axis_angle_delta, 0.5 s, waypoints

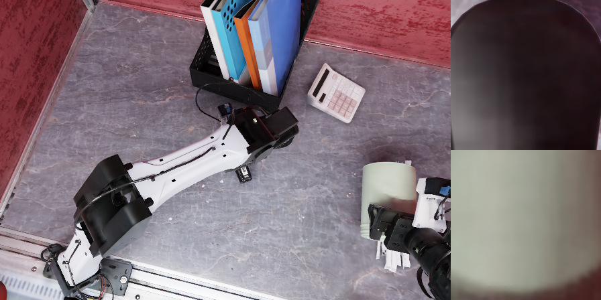R 266 -328 139, 56 3 -83, 2 -100 -2, 96. L 344 24 47, 16 13 -98, 57 -82 -1, 33. Camera 141 12 745, 29 6 -96, 22 -97 1

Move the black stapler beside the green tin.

right position: 0.1 0.0 1.1; rotation: -0.35 0.02 -0.94 1.5; gripper: 7.6
left position: -2.2 -6.1 1.1; rotation: 0.29 -0.61 0.74 2.4; gripper: 1.4
